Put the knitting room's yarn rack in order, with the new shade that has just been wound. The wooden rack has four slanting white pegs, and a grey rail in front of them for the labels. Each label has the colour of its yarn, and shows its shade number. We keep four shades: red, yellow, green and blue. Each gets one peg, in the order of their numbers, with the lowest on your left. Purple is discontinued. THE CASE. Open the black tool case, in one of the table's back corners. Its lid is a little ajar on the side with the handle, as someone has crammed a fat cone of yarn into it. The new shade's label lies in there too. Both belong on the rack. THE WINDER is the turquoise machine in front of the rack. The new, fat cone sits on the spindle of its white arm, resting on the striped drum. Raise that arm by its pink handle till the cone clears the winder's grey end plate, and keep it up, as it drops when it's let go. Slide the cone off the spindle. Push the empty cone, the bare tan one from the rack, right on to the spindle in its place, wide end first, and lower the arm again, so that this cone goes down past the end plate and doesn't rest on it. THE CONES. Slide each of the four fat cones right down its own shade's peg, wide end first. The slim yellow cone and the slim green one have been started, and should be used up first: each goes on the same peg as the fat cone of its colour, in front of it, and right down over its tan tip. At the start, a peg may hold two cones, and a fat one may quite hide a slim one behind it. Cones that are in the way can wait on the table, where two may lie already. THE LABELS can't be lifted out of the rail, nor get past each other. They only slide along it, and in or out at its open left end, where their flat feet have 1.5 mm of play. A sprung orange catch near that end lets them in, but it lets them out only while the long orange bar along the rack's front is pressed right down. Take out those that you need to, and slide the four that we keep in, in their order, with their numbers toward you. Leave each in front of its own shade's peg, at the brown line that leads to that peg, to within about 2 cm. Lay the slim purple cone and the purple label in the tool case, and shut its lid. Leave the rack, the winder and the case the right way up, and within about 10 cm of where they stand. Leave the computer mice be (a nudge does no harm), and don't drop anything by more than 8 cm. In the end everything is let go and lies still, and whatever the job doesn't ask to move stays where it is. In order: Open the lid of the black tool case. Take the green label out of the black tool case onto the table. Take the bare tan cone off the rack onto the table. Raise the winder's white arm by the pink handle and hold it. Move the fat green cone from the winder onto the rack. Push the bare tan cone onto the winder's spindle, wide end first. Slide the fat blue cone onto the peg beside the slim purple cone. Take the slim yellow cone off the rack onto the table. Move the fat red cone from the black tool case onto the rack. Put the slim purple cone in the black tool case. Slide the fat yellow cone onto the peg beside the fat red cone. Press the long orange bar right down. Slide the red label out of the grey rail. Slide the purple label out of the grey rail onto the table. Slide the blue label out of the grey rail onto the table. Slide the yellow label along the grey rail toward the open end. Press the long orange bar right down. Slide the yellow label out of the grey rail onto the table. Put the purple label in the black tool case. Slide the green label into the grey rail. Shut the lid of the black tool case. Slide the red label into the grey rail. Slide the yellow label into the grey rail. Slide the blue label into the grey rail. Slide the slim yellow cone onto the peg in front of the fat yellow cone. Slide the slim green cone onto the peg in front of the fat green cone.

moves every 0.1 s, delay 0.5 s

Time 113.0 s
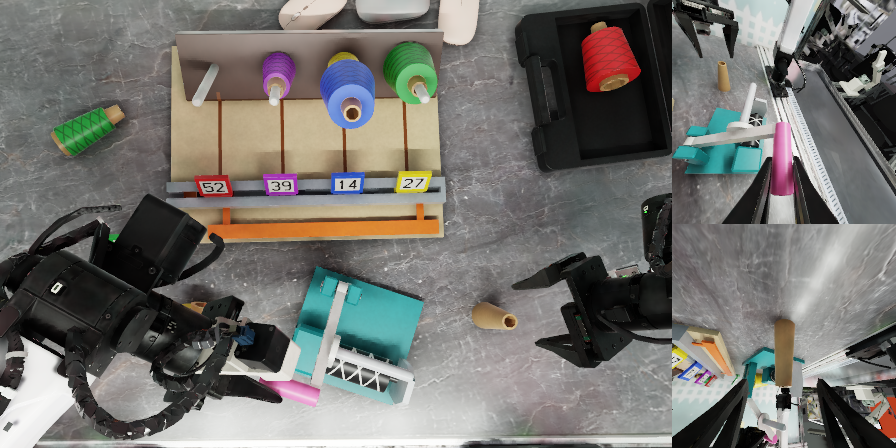C584 R565657241453587485533502406070 L490630226575548455472463412019

R491517502503501500500
R487523504505502500500
R484526504505502500500
R484526506505503500500
R487520508504502501500
R490514507504502501500
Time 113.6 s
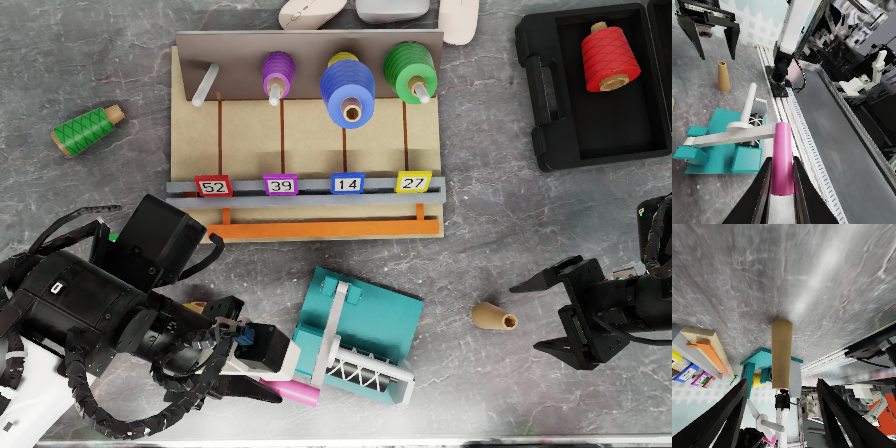C584 R565659239453587484534501406070 L490630226575548455472463412019

R494507509504502501500
R496504508503503502500
R497501508503503502500
R497501507502502502500
